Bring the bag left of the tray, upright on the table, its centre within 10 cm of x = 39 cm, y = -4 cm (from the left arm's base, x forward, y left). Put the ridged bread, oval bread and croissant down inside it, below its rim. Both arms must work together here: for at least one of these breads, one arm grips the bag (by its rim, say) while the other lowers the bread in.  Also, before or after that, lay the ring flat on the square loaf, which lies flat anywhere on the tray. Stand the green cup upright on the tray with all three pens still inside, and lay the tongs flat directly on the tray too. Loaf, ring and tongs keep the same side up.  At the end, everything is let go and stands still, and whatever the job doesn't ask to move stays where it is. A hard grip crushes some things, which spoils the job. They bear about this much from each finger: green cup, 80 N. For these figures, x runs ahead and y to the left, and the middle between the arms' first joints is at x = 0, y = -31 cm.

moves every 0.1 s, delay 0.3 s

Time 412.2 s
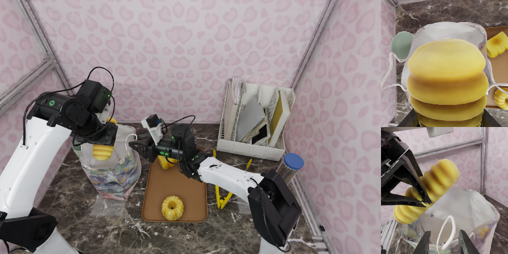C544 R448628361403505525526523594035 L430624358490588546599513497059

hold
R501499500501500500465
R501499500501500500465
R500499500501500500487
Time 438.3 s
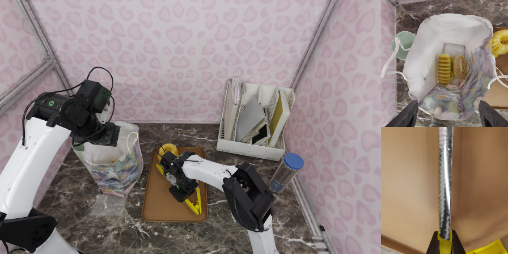C544 R499699339501600495576502565014 L430624358489588546599513498076

R498503504
R499502503
R499502502
R499501502
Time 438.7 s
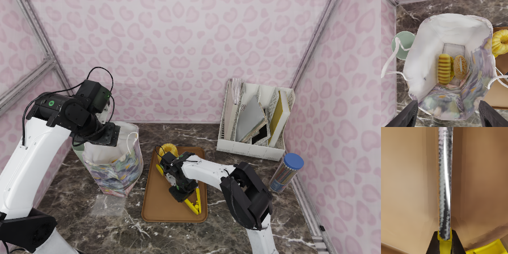C544 R498700340500600496575502566014 L430624358489588546599513498076

R500501502
hold
hold
hold
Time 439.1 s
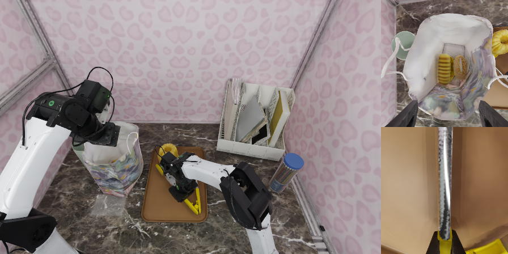C544 R498700340500600496575502566014 L430624358489588546599513498076

R501500500500501500527 L481502493502492499460
R501500500500501500527 L461503487504484498460
R502485500500501500520 L439505480507476496477
R502468500 L427500478511470494500
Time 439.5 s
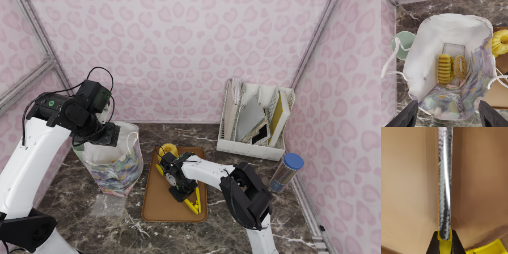C544 R498701340500600497575502566016 L430624358489588546599513498067

R517450502503507502500 L426506487510469494500
R531434505506512503500 L430514498507471493500
R556436507510520504500 L439529517499475493500
R572448506512526504500 L446539530494479493500
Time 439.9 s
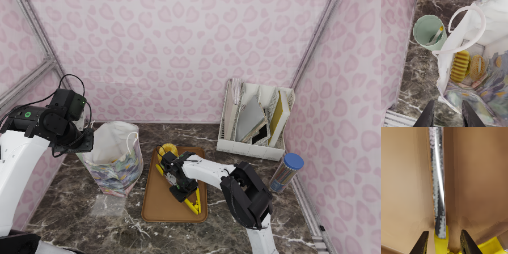C544 R499700341501600496576502565039 L413628353481588544598512518035

R583468504512529504500 L458544546490484492500
R581479508514530505500 L465545555489486492500
R576483513516530506500 L474536560491488493500
R572483517518529507500 L480532557492488494500
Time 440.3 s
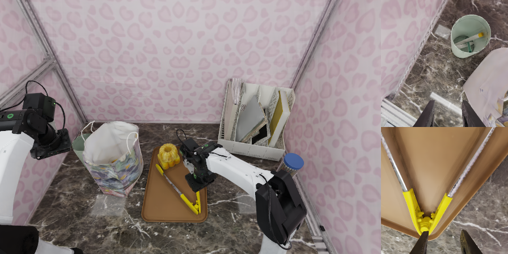C544 R517682343497600507588499548039 L388637356473590534586507550035

R560481518517525507500 L486524542493490495500
R550481517516521506500 L489520526493491496500
R525484514512511505500 L494511504493494497500
R507488509508504503500 L497504493494495498500
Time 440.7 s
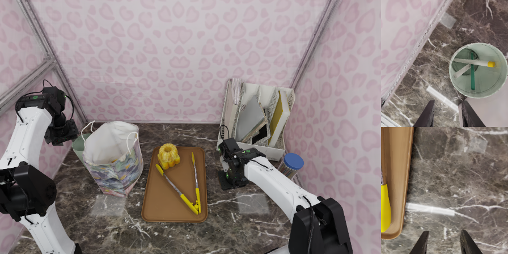C544 R546679344498598520599499514039 L380651379475594522581508558035

R495491506505499503500 L499502487495497498500
R494492505504499503500 L499502489496497498500
R494492504504499503500 L499503491496497499500
R494493503503499502500 L498503491497497499500
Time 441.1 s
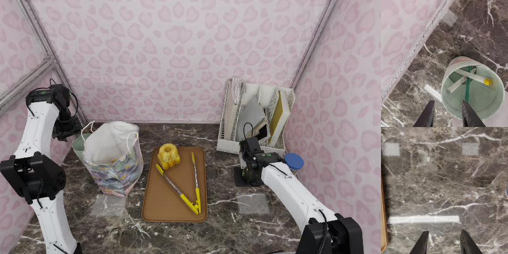C544 R557677346500596528600500499039 L378654385476595518579508561035

R495493503503499502500 L498502494497498499500
R495494502502499502500 L498502496
R496495502 L500501498
R497496502 L501502500
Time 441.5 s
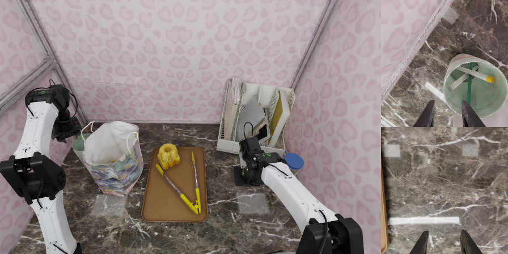C544 R557677347500595530600500499039 L378654384476596516578509562035

R498497502
R499497502 L500501502
R499497502
R500497502
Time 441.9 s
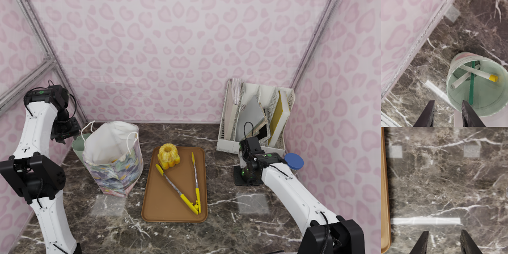C544 R556676347498595531600502500039 L378654382477596514577510563035

hold
hold
hold
hold
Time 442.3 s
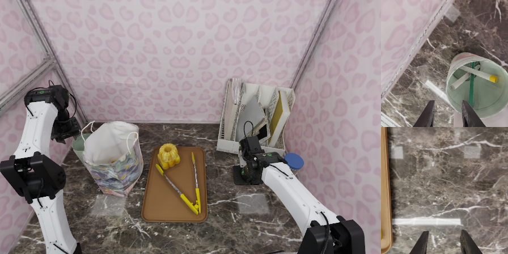C544 R555675348498595532600502500039 L378655383477596514577510563035

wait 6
L499512499
L498525498
L498532498
L497524502506500501500
L495509508510500503500
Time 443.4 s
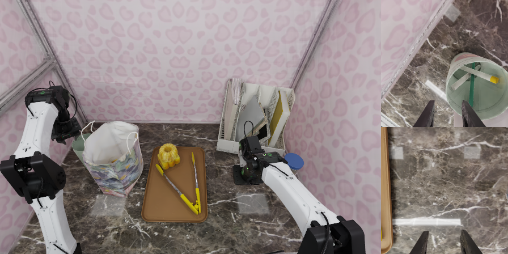C544 R555675348498595532600502500039 L378655383477596513577510563035

L495501508511500503500
L495493509510500503500
L496490505508500502500
L496487503506500502500
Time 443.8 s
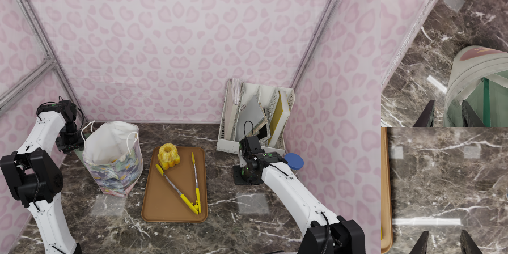C544 R555675348498595532600502500039 L378671379479598506577513562035

L497487500505500501500
L498488498504500501500
L498488498504500501500
L498489498504500501500
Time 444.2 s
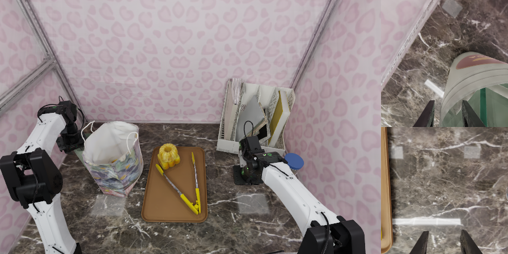C544 R555675348498595531600502500039 L378673382478597510577511563035

L498493499
L499498500
L500502500
L501504500
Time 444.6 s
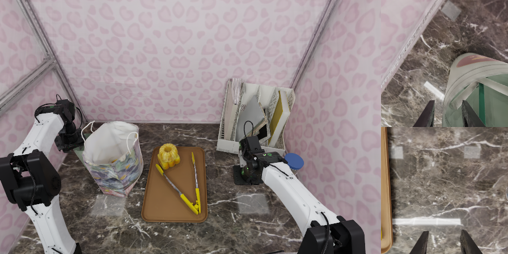C544 R555675348498595531600502500039 L377670382477596514577510563035

L501503500
L501502500
L501502501
hold
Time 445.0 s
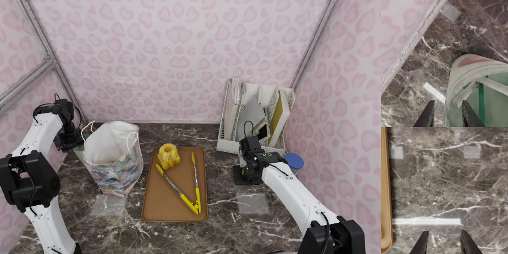C544 R555675348498595531600502500039 L377669382476596515577509563035

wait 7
L500501500499500500465
L500501500499500500465
L500501500499500500487
hold
hold
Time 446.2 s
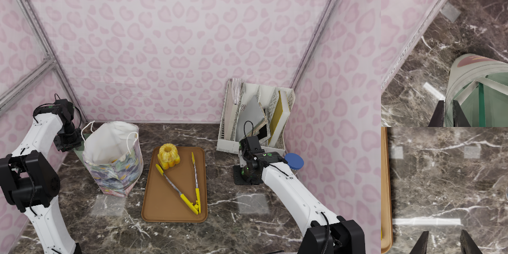C544 R555675348498595531600502500039 L377669382477596515577509563009

hold
L500488498
L500475495
L501465477500493500497
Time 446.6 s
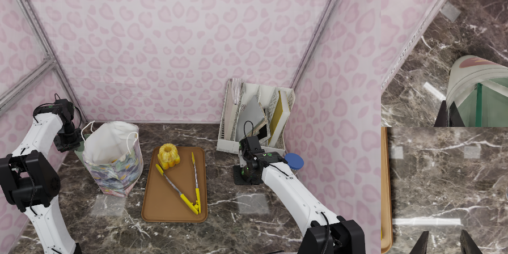C544 R555675348498595531600502500039 L377669382477596514577509563004

L502459459501487500497
L504467438500481500497
L503470425501476501497
L503477421502475502497
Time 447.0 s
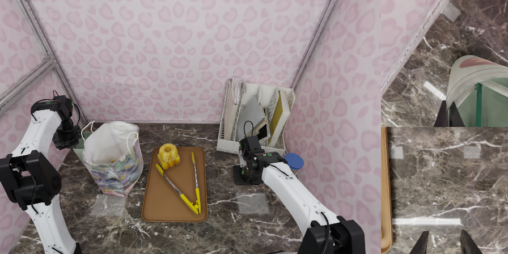C544 R555675348498595531600502500039 L377665381477596513576509564004

L503484424503474503497
L507492428503477503497
L509496431503479503497
L515497434504484504497
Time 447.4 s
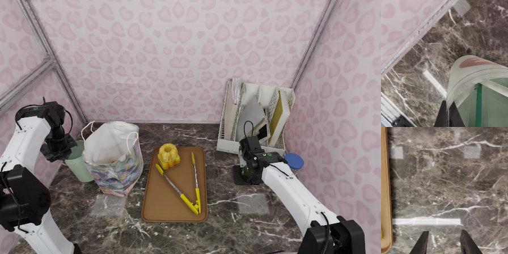C544 R555675348498595531600502500039 L379659360476597506563511577004

L519498436504487504497
L529499442504494504497
L537500447503500503497
L548501455502507502497
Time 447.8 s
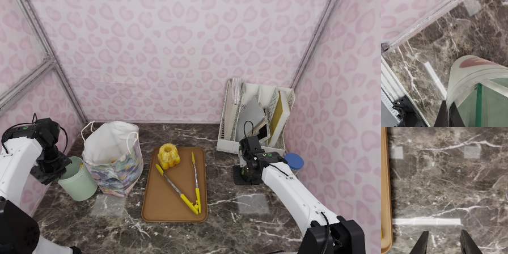C544 R555675348498595531600502500039 L382660341475597501550512586004

L552502459501510501497
L556502467500514501497
L556502471500515502497
L556501479500515502497
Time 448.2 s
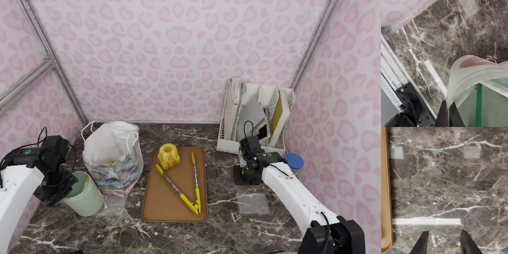C544 R555675348498595531600502500039 L397660323474596507554509584004

L554499484500514502497
L551496491501512503497
L552492499502511502497
L551488508504508501497
